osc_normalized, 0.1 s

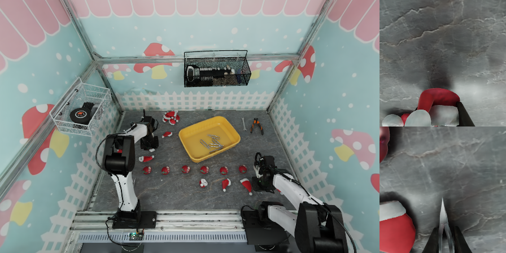R 154 -326 16, 12 -7 -99, -1 -100 7, 16. L 386 279 32, 9 3 -100, 18 -98 -1, 34. Camera -121 42 884, 63 0 -78, -1 -100 0

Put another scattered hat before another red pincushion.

[0.000, 0.000, 0.000, 0.001, -0.003, 0.002, 0.75, -0.011, -0.006, 0.013, 0.000, 0.000, 0.000, 0.38]
